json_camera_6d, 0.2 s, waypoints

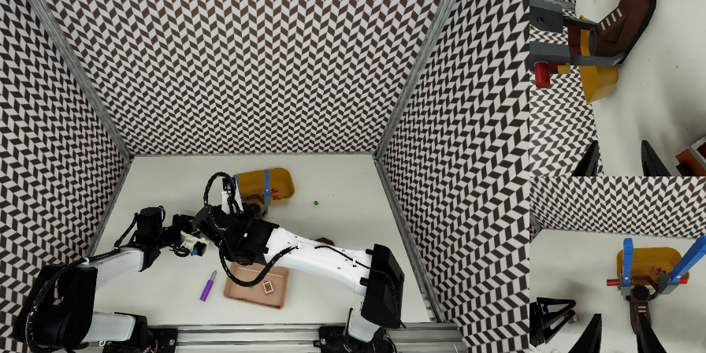R -86 78 734, -11 -39 91, 99 -11 7, 28. L -218 163 896, 64 -16 75, -23 89 39, 37. Camera 892, -1 -63 -77
{"right": {"position": [-0.086, 0.078, 0.734], "rotation": [-0.069, -0.912, -0.403, 0.991, -0.108, 0.075], "gripper": 0.028}, "left": {"position": [-0.218, 0.163, 0.896], "rotation": [0.732, 0.419, -0.537, -0.227, 0.893, 0.388], "gripper": 0.037}}

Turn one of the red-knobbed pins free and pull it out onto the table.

{"right": {"position": [-0.086, 0.078, 0.734], "rotation": [-0.068, -0.913, -0.403, 0.991, -0.107, 0.075], "gripper": 0.028}, "left": {"position": [-0.205, 0.141, 0.888], "rotation": [0.662, 0.491, -0.567, -0.128, 0.819, 0.559], "gripper": 0.036}}
